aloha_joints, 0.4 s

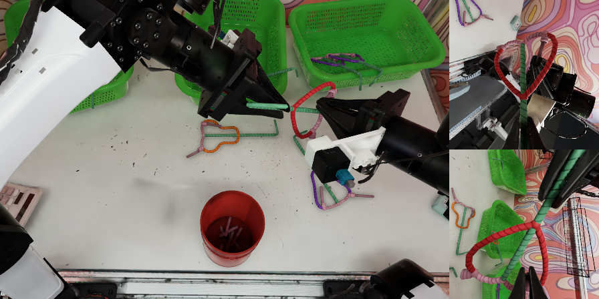R joints 23 44 52 -27 -18 -84, 244 -146 318, 71 64 -29, 36 3 93, 4. L joints -41 103 117 -67 54 -68, 219 -67 350, -25 -84 -48, 27 -53 80, 7. Camera -16 15 690, 45 -3 -89, -1 -100 3
[-0.723, 1.802, 2.041, -1.167, 0.936, -1.179, 0.07, 0.408, 0.771, 0.904, -0.463, -0.317, -1.467, 0.05]

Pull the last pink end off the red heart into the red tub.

[-0.717, 1.830, 2.047, -1.117, 0.881, -1.188, 0.04, 0.440, 0.741, 0.925, -0.449, -0.396, -1.462, 0.02]
